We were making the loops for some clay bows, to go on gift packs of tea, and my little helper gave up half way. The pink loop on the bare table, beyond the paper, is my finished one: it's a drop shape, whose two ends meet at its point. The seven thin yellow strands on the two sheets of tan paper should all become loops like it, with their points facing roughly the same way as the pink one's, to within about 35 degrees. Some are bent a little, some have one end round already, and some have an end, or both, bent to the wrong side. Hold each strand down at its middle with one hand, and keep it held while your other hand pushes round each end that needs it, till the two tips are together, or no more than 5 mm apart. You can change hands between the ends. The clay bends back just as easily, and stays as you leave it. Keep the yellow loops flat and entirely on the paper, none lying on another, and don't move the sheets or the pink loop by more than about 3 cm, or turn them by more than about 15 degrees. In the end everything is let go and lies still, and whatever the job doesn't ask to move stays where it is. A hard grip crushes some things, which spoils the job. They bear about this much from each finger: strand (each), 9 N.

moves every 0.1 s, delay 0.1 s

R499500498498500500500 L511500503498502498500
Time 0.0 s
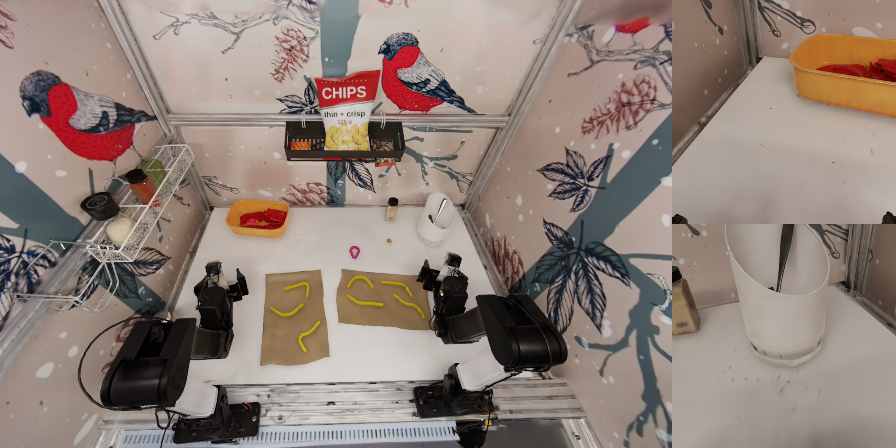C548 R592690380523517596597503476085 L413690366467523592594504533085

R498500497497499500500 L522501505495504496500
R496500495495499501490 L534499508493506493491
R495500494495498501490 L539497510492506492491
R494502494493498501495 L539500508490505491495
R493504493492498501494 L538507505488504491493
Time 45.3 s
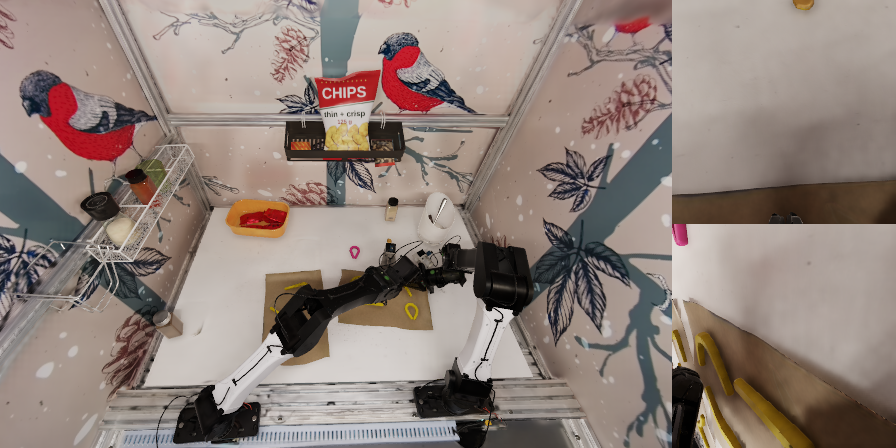C548 R559715372420557517557582492000 L546710380509570571599500487000

R499503501 L501507501
R499503500 L501507501
R499503500 L501507501
R500503500 L500510501
R501503499 L500513501
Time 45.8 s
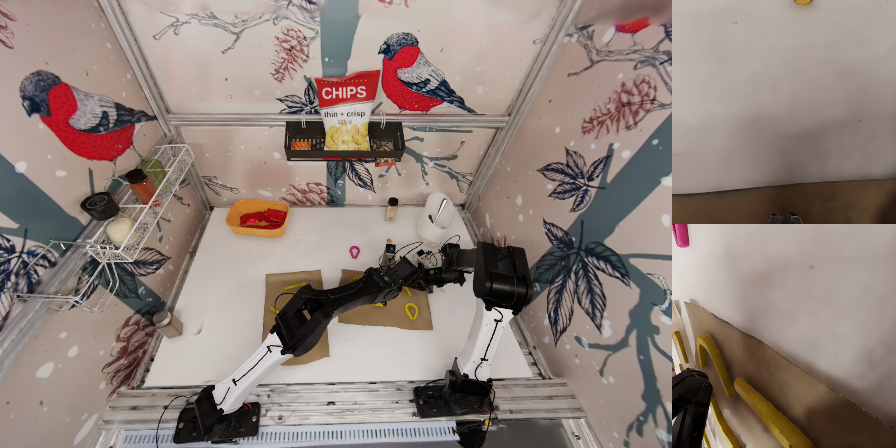C548 R559715372420557517557582492000 L546710380510570571599500486000

R501503499 L500514500
R501503499 L500514501
R501503499 L500516501
R501503499 L499516500
R501503499 L499514500
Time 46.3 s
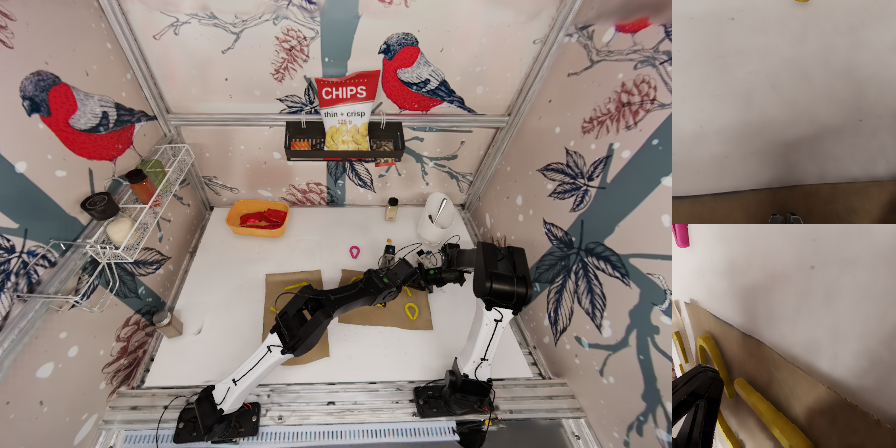C548 R559715372420557517557582492000 L547712380510569571599499486000

R501503499 L499512500
R501503499 L499510500
R501503499 L499510500
R501503499 L499510500
R501503499 L499510500
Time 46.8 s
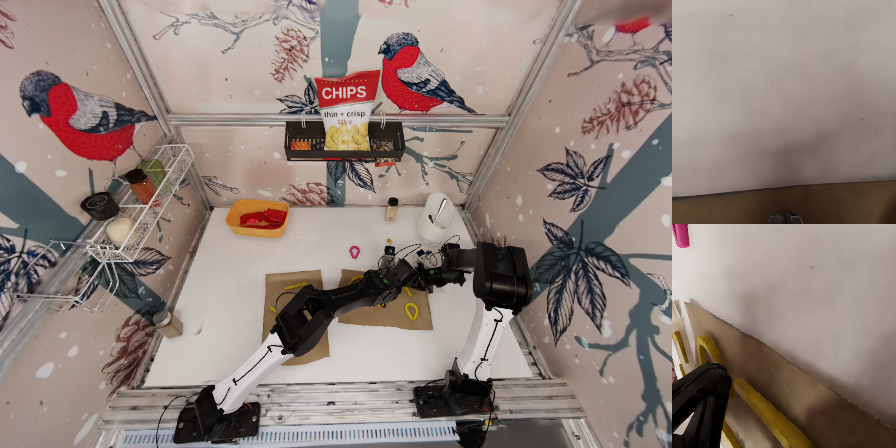C548 R559715372420557517557582492000 L547713380510569571599499486000

R501503499 L499507500
R501503499 L500502500
R501503499
R501503499
R501503499
R501503499
R501503499 L499499494
R501503499 L499499489
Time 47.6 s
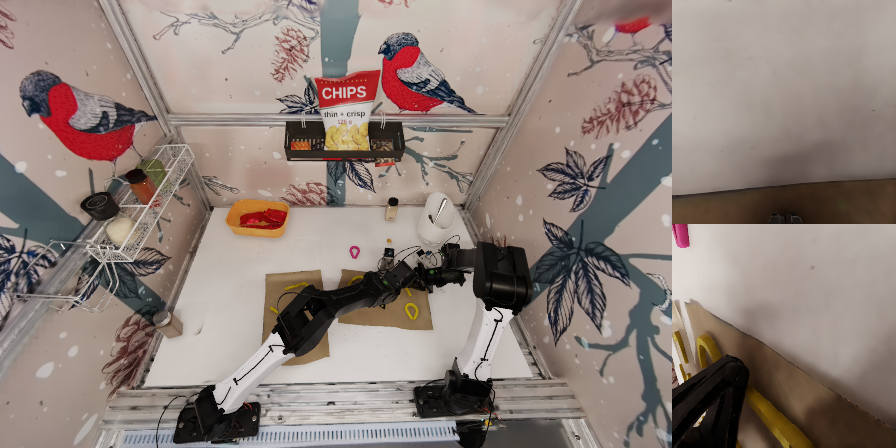C548 R559715372420557517557582492000 L546716380510570571599500486000

R501503499 L499498489
R501503499 L497498490
R501503499 L496498491498499502500
R501503499 L496498491498499503500
R501503499 L496498491498499503500
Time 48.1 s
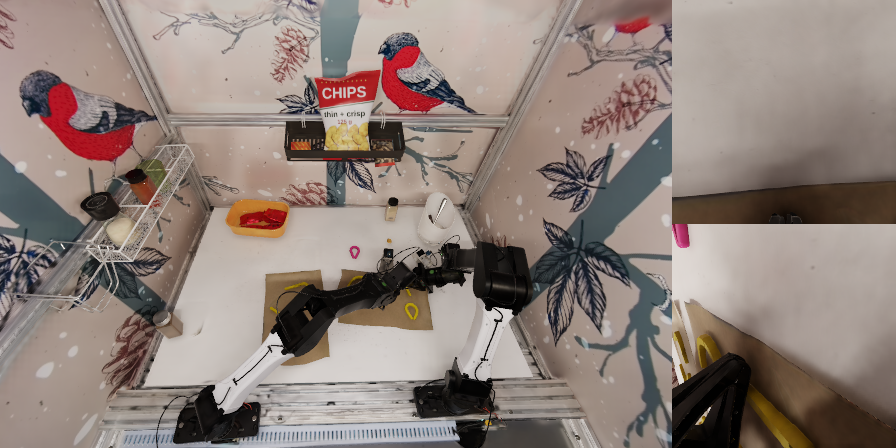C548 R559715372420557517557582492000 L546716380511568572599498487000

R501503499 L496498491498500503500
R501503499 L496498491498500503500
R501503499 L496498493498500502500
R501503499 L497499489
R501503499 L498500486
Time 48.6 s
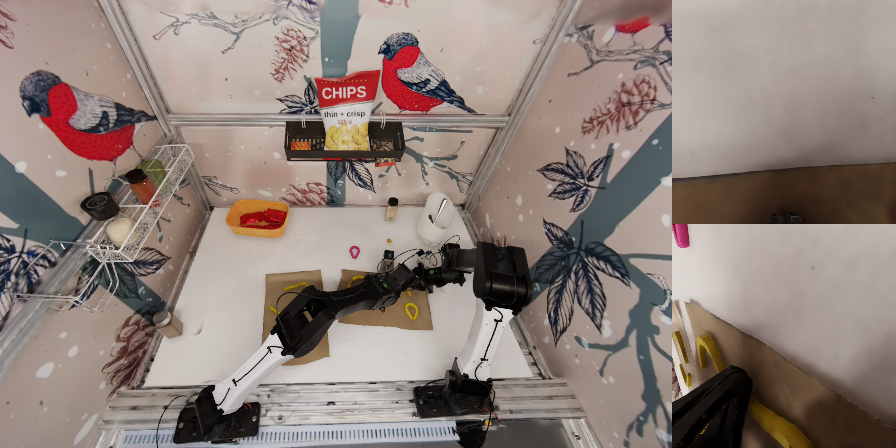C548 R559715372420557517557582492000 L546716378509570571599500487000

R501503499 L501500483
R501503499 L506499482
R501503499 L508499484
R501503499 L508499486
R501503499 L507498488500500498514
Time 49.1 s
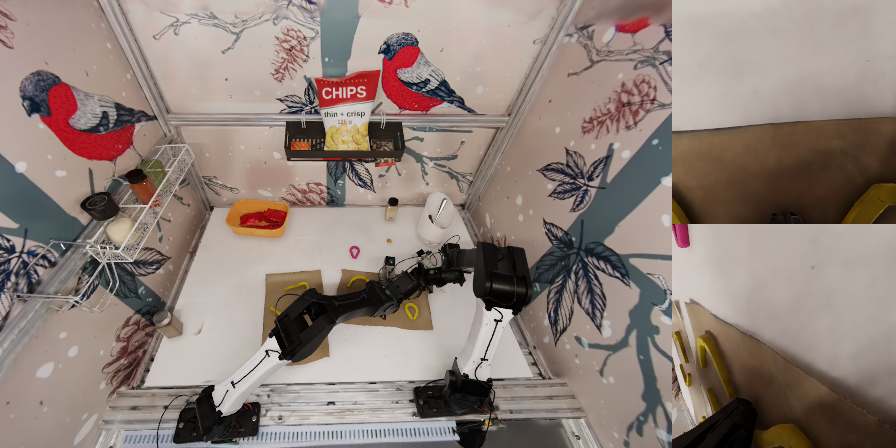C548 R559715372420557517557582492000 L545716371507570571599502488000

R501503499 L507498490500501498512
R501503499 L505498491500501498520
R501503499 L503498494500501498511
R501503499 L503498493500501498506
R501503499 L504498491500501497500
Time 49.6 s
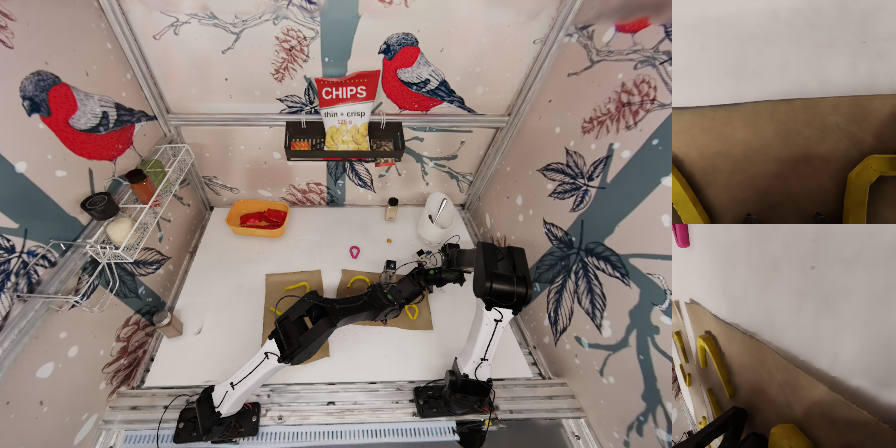C548 R559715372420557517557582492000 L545716368506570571599503488023

R501503499 L503498490500501497500
R501503499 L503498490500501497500
R501503499 L504498494500502497500
R501503499 L506498497500502497500
R501503499 L506498500500501497500
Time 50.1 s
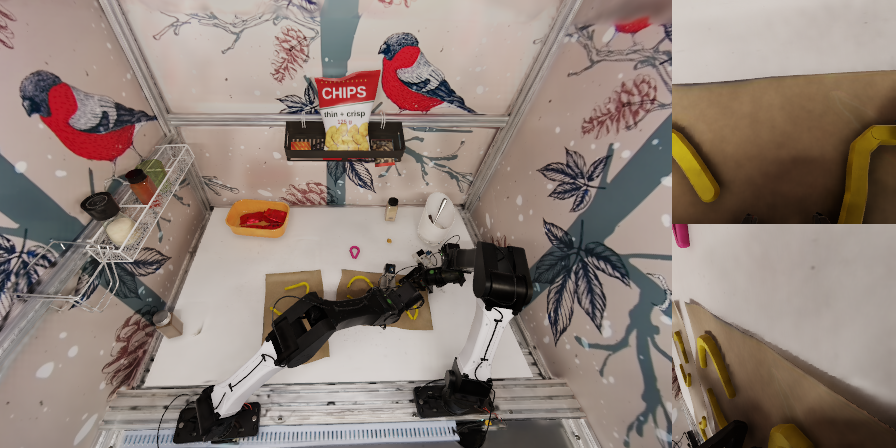C548 R559715372420557517557582492000 L544716365506571571599504488023

R501503499 L507498500500501497500
R501503499 L507497500501501497500
R501503499 L507497501501501497500
R501503499 L507497501501501497500
R501503499 L507497501501501497500
R501503499 L507497501501501497500
R501503499 L506498501500501497500
R501503499 L505498502
R501503499 L502498503
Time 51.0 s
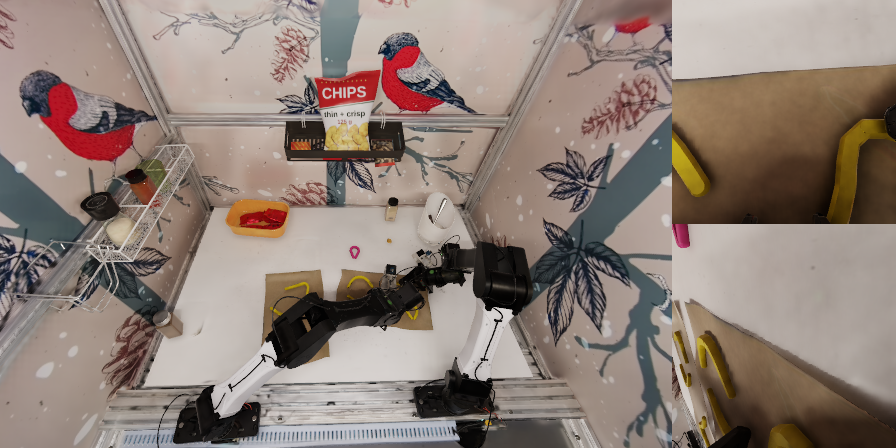C548 R559715372420557517557582492000 L545716364507571570599502487023

R501503499 L502498503
R501503499 L501498503
R501503499 L500498503
R501503499 L500498503
R501503499 L499498503
